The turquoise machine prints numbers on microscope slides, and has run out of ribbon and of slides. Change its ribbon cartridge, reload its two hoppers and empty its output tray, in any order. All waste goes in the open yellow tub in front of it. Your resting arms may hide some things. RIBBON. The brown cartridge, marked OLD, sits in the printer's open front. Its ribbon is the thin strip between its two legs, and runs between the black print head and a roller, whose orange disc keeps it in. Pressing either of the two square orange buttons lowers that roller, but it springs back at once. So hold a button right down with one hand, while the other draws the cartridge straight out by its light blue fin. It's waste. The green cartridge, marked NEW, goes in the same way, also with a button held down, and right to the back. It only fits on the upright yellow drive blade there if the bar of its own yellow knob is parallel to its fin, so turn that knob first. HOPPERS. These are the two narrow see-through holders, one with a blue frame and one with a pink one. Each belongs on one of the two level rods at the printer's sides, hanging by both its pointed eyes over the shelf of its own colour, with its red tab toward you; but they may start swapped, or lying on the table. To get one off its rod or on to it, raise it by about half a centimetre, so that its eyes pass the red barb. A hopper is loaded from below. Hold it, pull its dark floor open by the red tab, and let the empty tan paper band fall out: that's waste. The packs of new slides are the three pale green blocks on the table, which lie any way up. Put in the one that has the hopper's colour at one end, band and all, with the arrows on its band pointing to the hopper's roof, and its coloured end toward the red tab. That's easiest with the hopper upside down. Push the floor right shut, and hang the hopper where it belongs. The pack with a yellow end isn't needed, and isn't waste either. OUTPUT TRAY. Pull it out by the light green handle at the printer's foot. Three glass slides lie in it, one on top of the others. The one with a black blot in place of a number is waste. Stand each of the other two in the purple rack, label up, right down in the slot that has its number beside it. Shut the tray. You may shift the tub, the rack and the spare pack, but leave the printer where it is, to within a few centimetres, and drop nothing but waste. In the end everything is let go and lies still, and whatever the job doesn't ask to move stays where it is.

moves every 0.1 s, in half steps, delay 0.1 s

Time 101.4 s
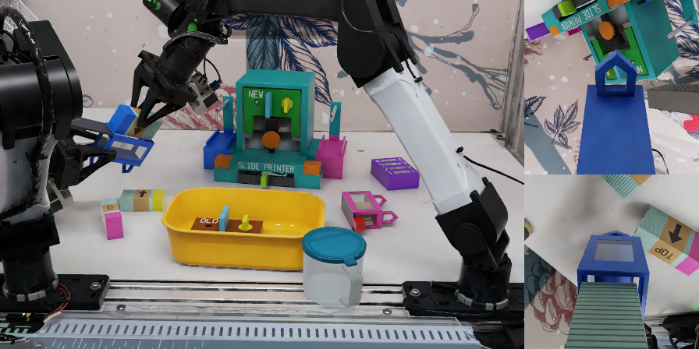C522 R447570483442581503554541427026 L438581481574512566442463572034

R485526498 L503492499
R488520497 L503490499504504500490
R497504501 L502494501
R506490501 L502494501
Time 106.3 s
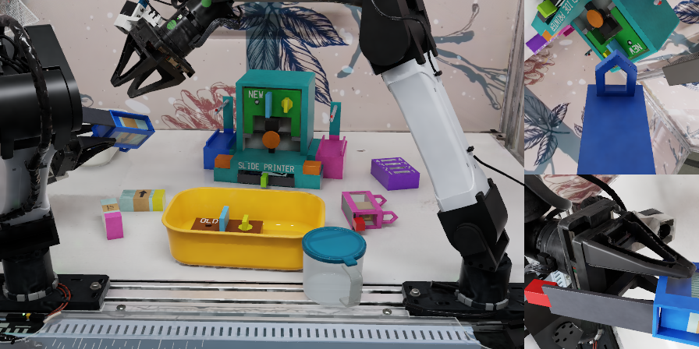C522 R446554472423563488535557574041 L438575482575509565454437562034

R477488472576428533500 L501496503499500502490
R478490470575428534500 L502500504496500500490
R478490470577430535500 L503504502492500498490
R478492470577430535500 L503510499490500496490
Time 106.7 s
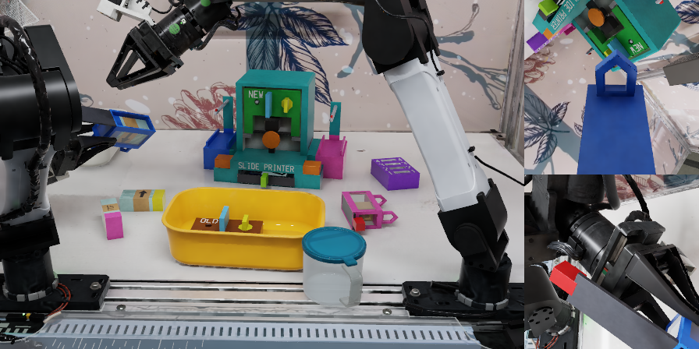C522 R444552469420557483500529596041 L438575482576509564454438563034

R479496469577432535500 L501514498486498492490
R479500469574434536500 L501516498483496490490
R479506469572436535500 L501516498480496487490
R476506478567446532500 L503526495474496484490
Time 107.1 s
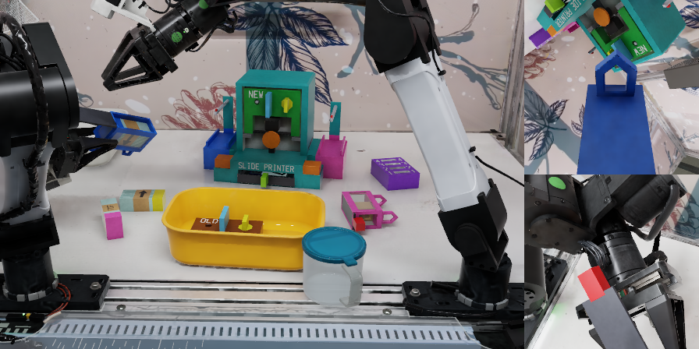C522 R442551467418552477472497596041 L439576482576510564452442566034

R471502487564456530500 L502534492469496481490
R472504492546468524500 L502532492473496483490
R475508492533478518500 L504528493478496486490
R470528484515484509500 L504522493485498491490
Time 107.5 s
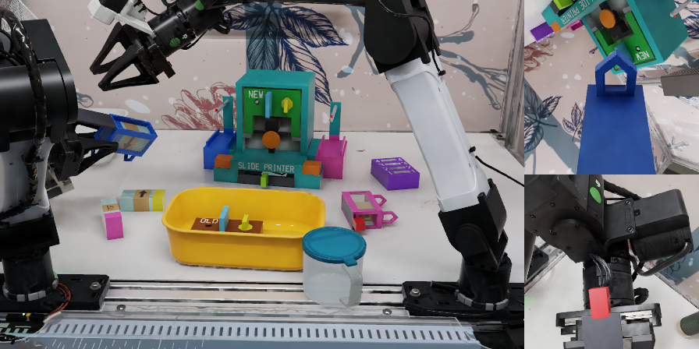C522 R439549466416548475454461580041 L439578481577511563448452571034

R465550476506486501500 L503518495490498494490
R470552477499488497500 L501514498494498499490
R476556485497492493500 L501514498494498499490
R482556496495496492500 L501512498
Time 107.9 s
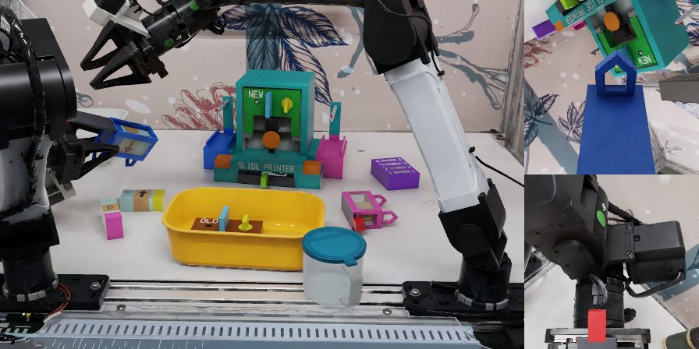C522 R436548463415546473451454574041 L439579481577511563447456573034

R484552500494496494500 L500510500
R484548500496496495500 L499506502
R484550500494496494500
R487546499494496494500
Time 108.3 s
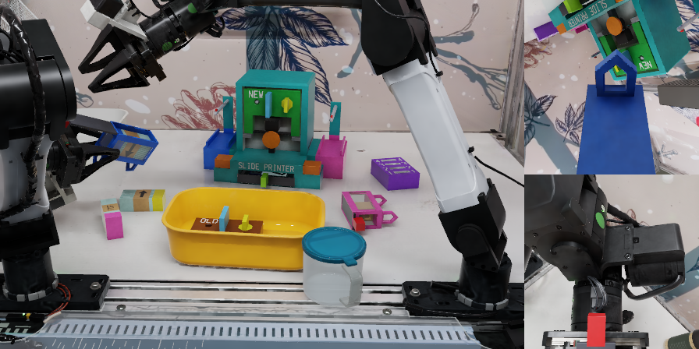C522 R435550463416546473451454574041 L439580481576512564446459573034

R492534498496498495500
R498514496
R499498494
R500492496
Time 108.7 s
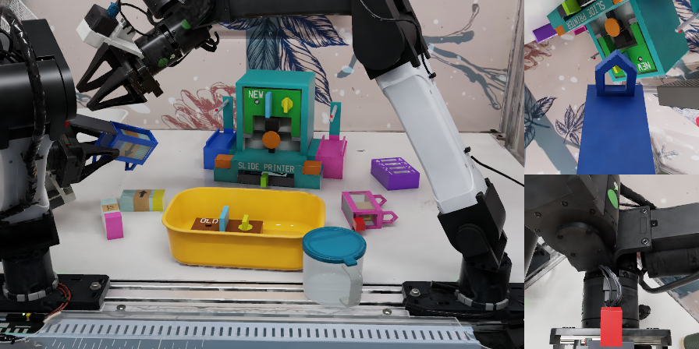C522 R434556463417548471449458575041 L439580481576513564446458573034

R501494498
R503494499
R503494499
R503494499
R503494499
R503494499
R503494499
R503494499
R503492499
R502492501
R502492501
R502492501
R502492501
R502492501
R473506490
R445520483
R447520486
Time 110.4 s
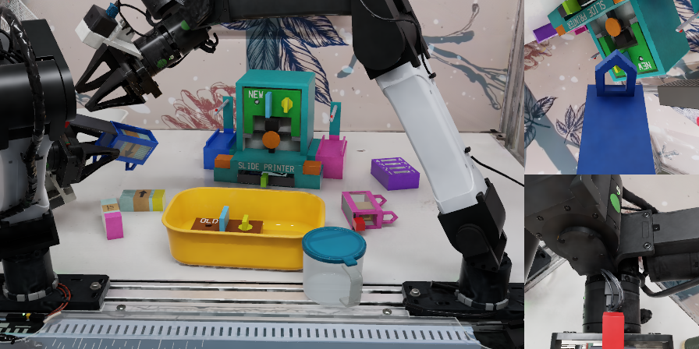C522 R433555461417547470449457574041 L439580481576513564446458573034

R457530497
R463546510499506494500
R455546512499508497500
R452548510499506497500
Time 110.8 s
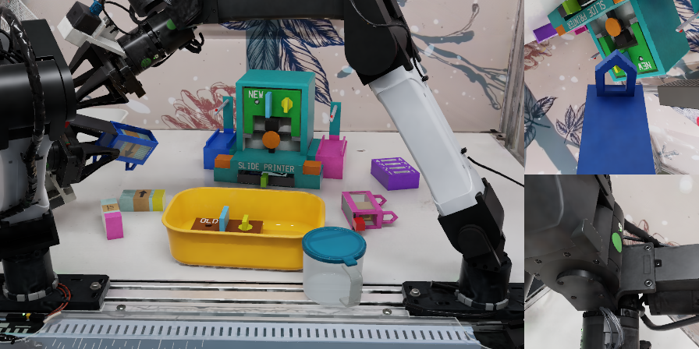C522 R428554458417546469448455573041 L439580481576513564446458573034

R453554504
R463548503
R472542507
R478534512
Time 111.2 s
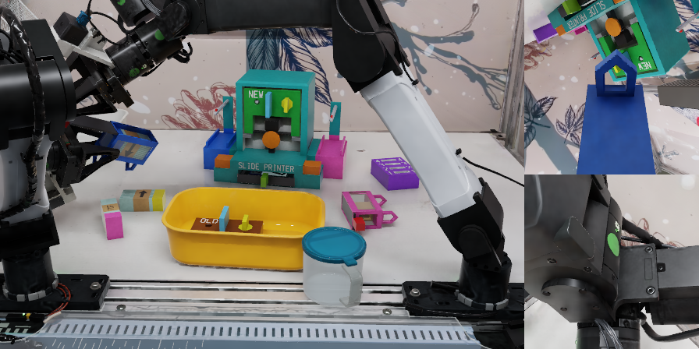C522 R424558457417546469449456574041 L439580481576513564446458573034

R482530515
R483532513
R483534513500504496500
R483534513500504496500
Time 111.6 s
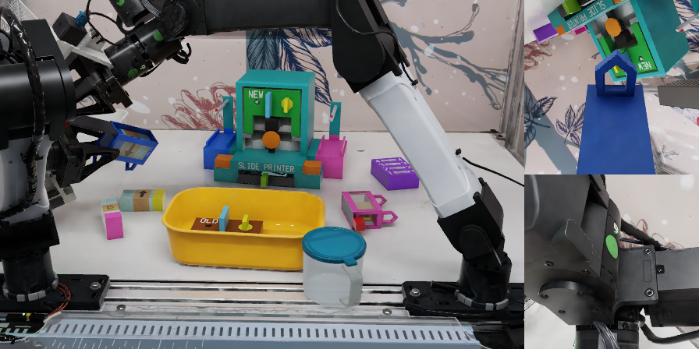C522 R424558457416545470449456574041 L439580481576513564446458573034

R487532511
R491522506
R496506502
R499496502
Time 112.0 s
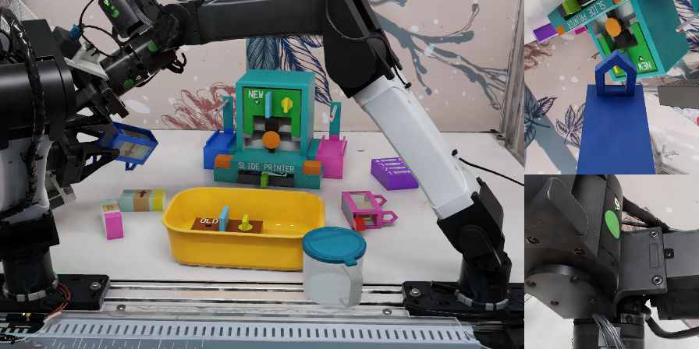C522 R422562458417548471449457575041 L439580481576513564446458573034

R500494500
R500494500
hold
hold
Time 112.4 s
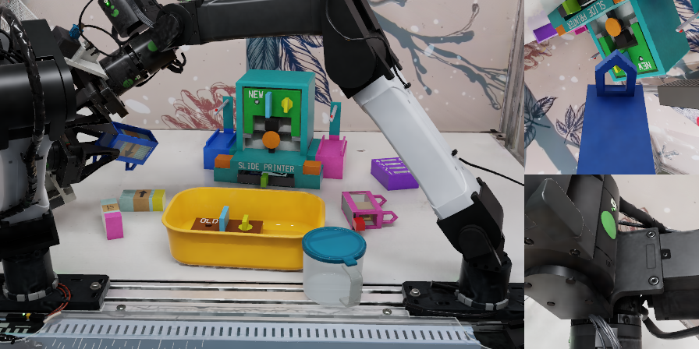C522 R422562459417547471450456575041 L439580481576513564446458573034

hold
hold
R501504498499498497466
R501504498499498497467
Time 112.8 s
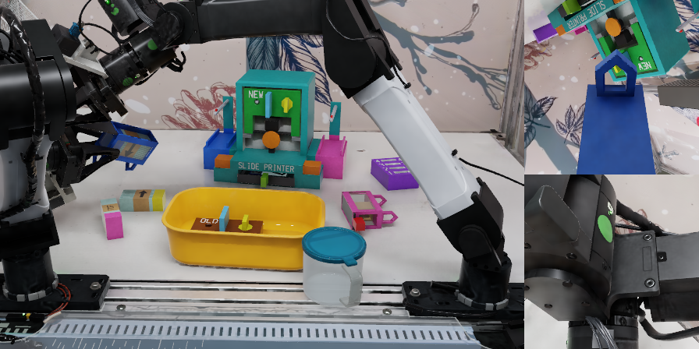C522 R422561459416547471450456574032 L439580481576513564446458573034

R501504498499498497484
R499502502502500501494
R501502503502500501494
R499502502502500501495
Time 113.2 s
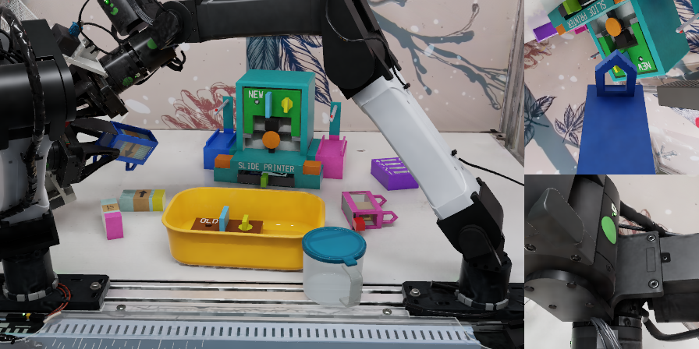C522 R422561458417547470449457575014 L439580481576513564446459573034

R503504507
R508506510502498501490
R512508512
R514508511502496504490
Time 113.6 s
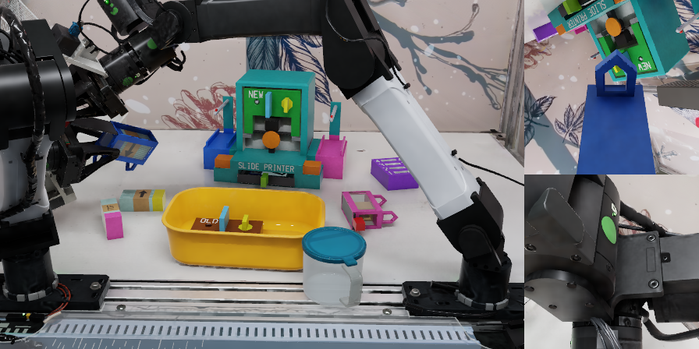C522 R422561458417547470449457575014 L439581481576513564446459573034

R519510514502496504490
R522510518505496503490 L501496498
R525510520506496501490 L502492497
R528510524504496500490 L503490495503504495490
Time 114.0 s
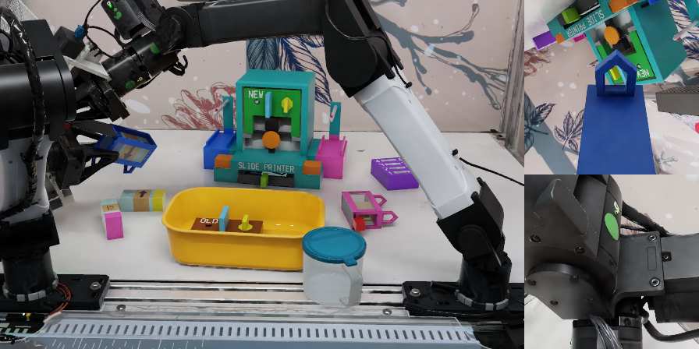C522 R422562458417545468448456574014 L439582481575515565445458572034

R531510526506498501490 L505490496501504494490
R535512531507498500490 L505488496501504494490
R537512535507498500490 L505488496501504494490
R536510534507498500490 L505490496500504493490
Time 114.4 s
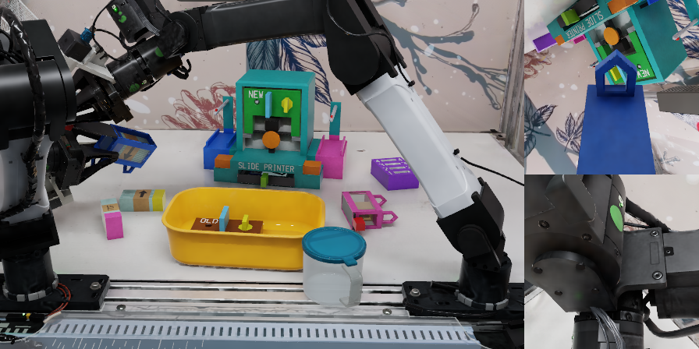C522 R423563459416543466448455573014 L439582481574515565446456572034

R537510532507498500490 L505490496500504493490
R533508530507498500490 L505490496500504493490
R533508527508498498490 L505492496500504493490
R531510526507500497490 L505492496499504494490
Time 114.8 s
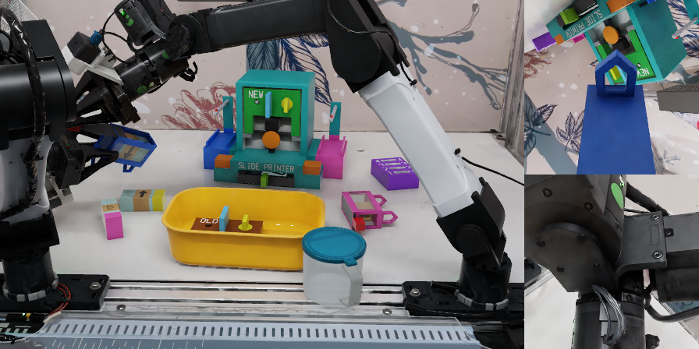C522 R425564462416543465447455572014 L439581482575514565446456572034

R533514527508502495490 L503494495497504493490
R535518531508502495490 L503496495497502493490
R535518531508502495490 L502496497499502494490
R533520530508502495490 L504496498
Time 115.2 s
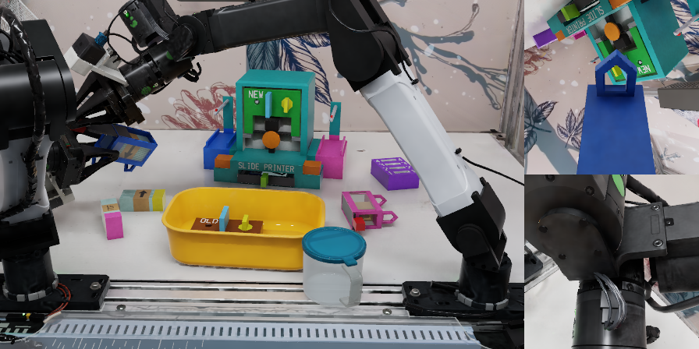C522 R427565463417543465447456573014 L439581481575514564446456572034

R532520529508502495490 L502496497
R532522529506502494490 L501496498
R532524529507502493490
R533526530507504493490 L504496498
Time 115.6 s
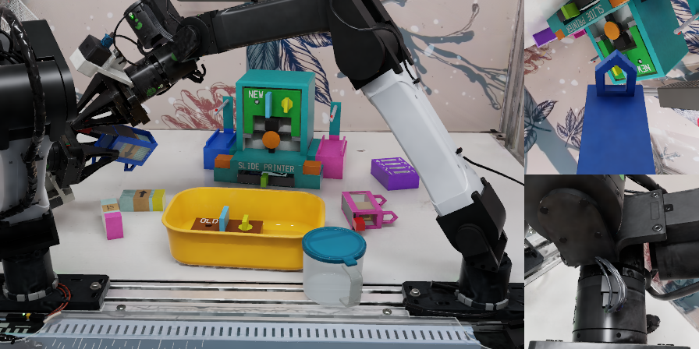C522 R428566465417543465447456573014 L439581481575513564446456572034

R535528531507504493490 L504498498
R535532531505504491490
R533532530506504490490
R533534530505504489490
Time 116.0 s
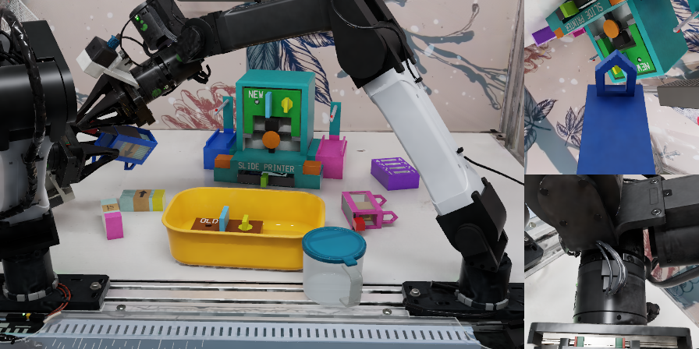C522 R430567467417543466447456573014 L439580481575513564446456572034

R534536528505504489490
R536540529503506488490
R537542532503506488490
R535540531505506489490
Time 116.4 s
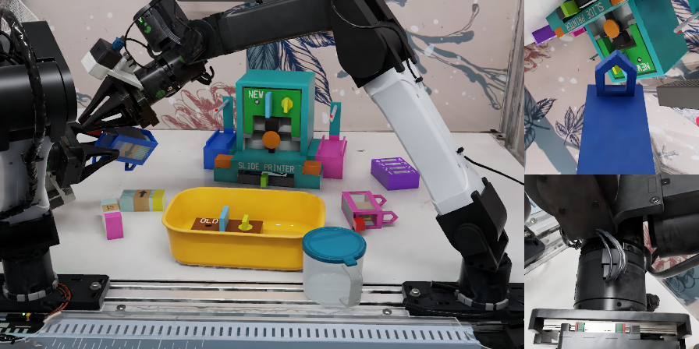C522 R431568468417543465447457573014 L439581481576513564446457572034

R533536527505506489490
R532538529506506487490
R533540530506506487490
R534542533506508487490
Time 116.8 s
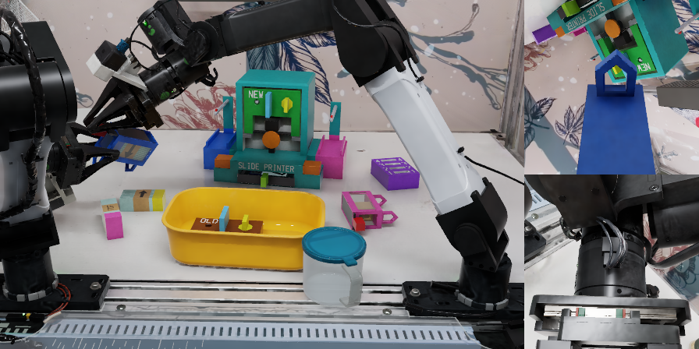C522 R432569469417543465447457573014 L439581481576513564445458572034

R536544536506508487490
R536546536507508485490
R536546536507508485490
R535548538507510485490
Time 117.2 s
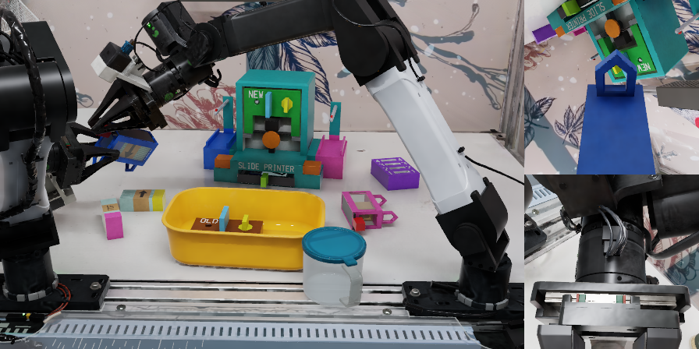C522 R434570471417543465447458573014 L439581481576513564445458573034

R537550539507510485490
R535550538507510485490
R538548542508512484490
R539550547508512484490
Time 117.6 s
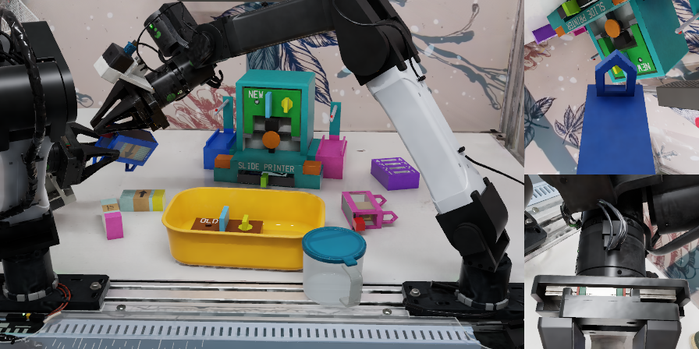C522 R434570471417543465447457573014 L439581481576513564445458573034

R543550552508514484490
R544552558506514483490
R547552561506516483490
R549554565506516483490
R549554565506516483490
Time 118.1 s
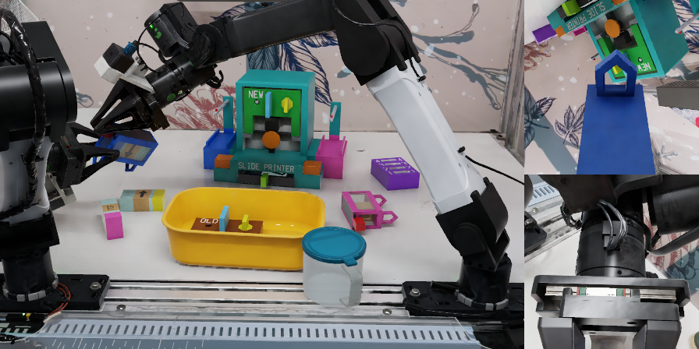C522 R434570471417543465447457573014 L439581481576513564445458573034

R549554565507516481490
R547554564507518481490
R547554564507518481490
R547554564507518481490
R549554565507518481490
R547554564507518481490
R547554564507518481490
R533528527502506489524
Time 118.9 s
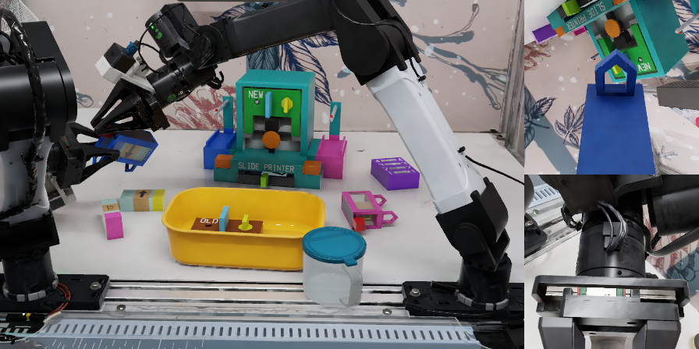C522 R434570471417542464447457573014 L439581481576513564445458573034

R518502490498494496524
R537492497491496495518
R555488498489498491500 L494498506506498509490
R572482513488504485500 L493500507506498509490
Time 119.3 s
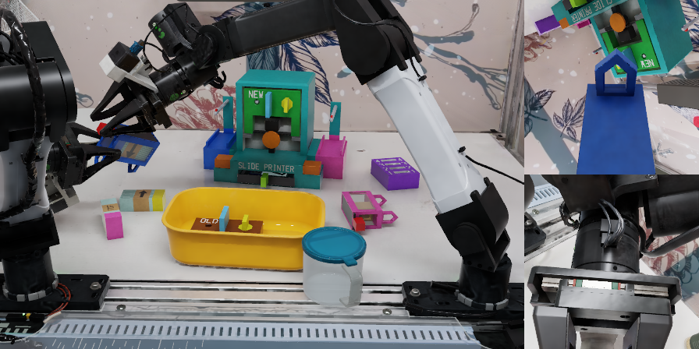C522 R436569472417541463446456572036 L440580480577511562445463575034

R582476527488510485500 L492504509505496510490
R582476522481516481500 L484504526525494536490
R577474508473518479500 L480506540542494558490
R585472496458526472500 L483506551552494572490
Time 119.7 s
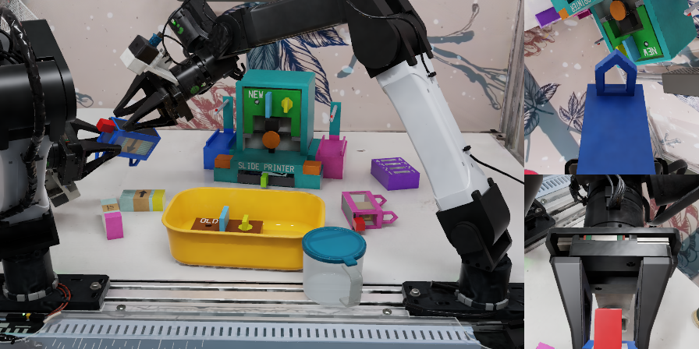C522 R444569477417544465448464577036 L440578480579509561449455573034

R595474490446534465500 L486510557554494580490
R612486493435542458500 L490518559548492579490
R618494499429550452500 L491518565546488578490
R619508498424554449500 L489518568542484573490
